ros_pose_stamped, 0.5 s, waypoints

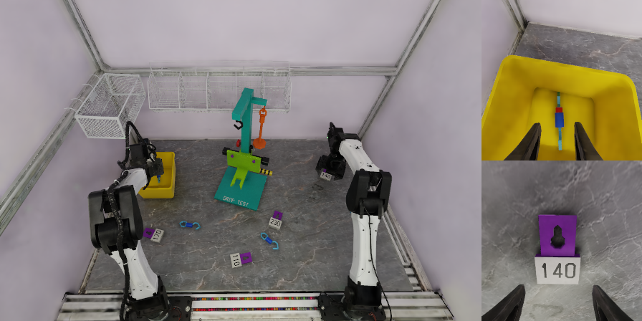R 503 -346 33, 9 -5 -99, -45 -89 1, 68. L 507 414 100, 69 15 -70, 20 -98 -2, 35. Camera -102 56 877, 63 -1 -77, -1 -100 1
right_pose: {position: {x: 0.5035, y: -0.3459, z: 0.0325}, orientation: {x: 0.971, y: -0.233, z: 0.048, w: 0.016}}
right_gripper: {position: 0.0677}
left_pose: {position: {x: 0.5068, y: 0.4138, z: 0.0998}, orientation: {x: -0.919, y: -0.088, z: -0.381, w: 0.045}}
left_gripper: {position: 0.0353}

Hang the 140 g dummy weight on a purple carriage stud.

right_pose: {position: {x: 0.5180, y: -0.3514, z: 0.0299}, orientation: {x: 0.971, y: -0.233, z: 0.045, w: 0.013}}
right_gripper: {position: 0.0685}
left_pose: {position: {x: 0.5068, y: 0.4139, z: 0.1001}, orientation: {x: -0.920, y: -0.086, z: -0.380, w: 0.041}}
left_gripper: {position: 0.0359}
